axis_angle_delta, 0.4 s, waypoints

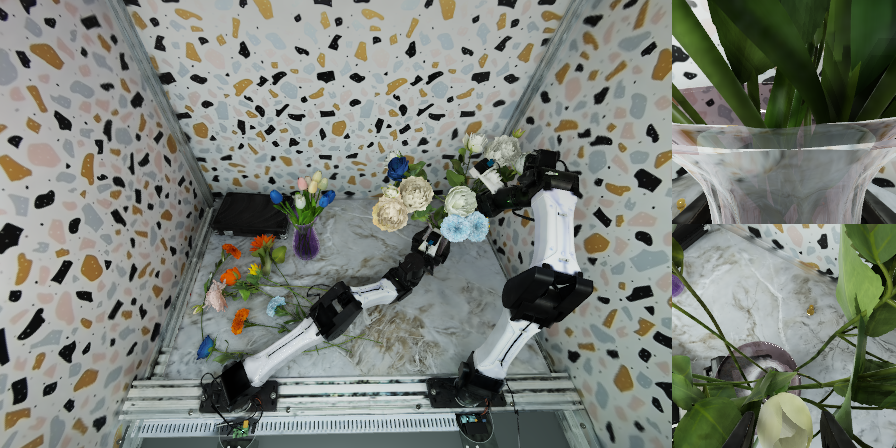R 428 -351 306, 53 44 -72, 58 -81 -7, 39. L 433 -303 150, 76 -62 22, -63 -78 -1, 74. Camera -130 61 881, 64 -2 -76, -2 -100 1

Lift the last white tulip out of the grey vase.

right position: 0.0 0.0 0.0; rotation: -0.78 0.01 -0.62 0.8; gripper: 3.9
left position: -0.4 -0.3 0.0; rotation: 0.13 0.20 -0.97 0.4; gripper: 7.0
